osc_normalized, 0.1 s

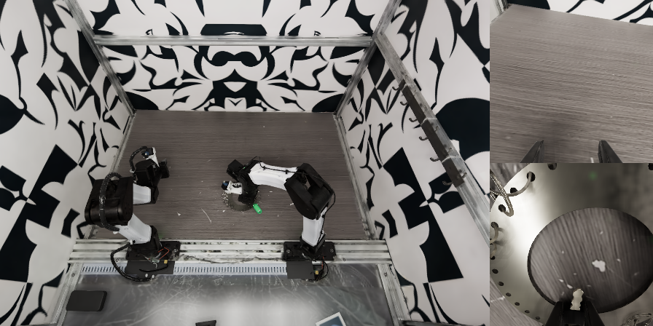R 213 -66 16, -1 0 -100, 95 -30 -1, 17. L 374 338 58, 89 6 -44, 11 -99 9, 44. Camera -189 -33 964, 53 -2 -85, 0 -100 2

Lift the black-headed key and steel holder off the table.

[0.005, 0.006, 0.078, 0.085, -0.025, -0.002, 1.00, 0.008, -0.023, 0.020, 0.001, -0.004, -0.039, 0.49]
